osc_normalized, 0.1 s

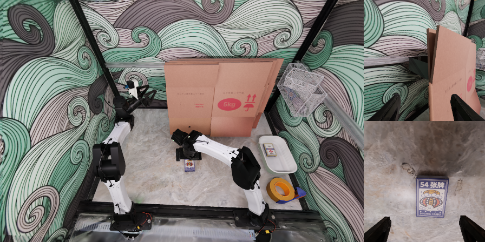R 294 12 86, 14 5 -99, 4 -100 -4, 89. L 560 201 377, 65 -72 22, -75 -65 10, 66. Camera -110 38 911, 64 0 -77, -2 -100 -2

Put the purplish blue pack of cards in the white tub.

[0.001, -0.004, 0.001, 0.000, 0.000, 0.000, -0.99, 0.042, 0.016, 0.080, -0.023, -0.036, -0.061, -0.30]
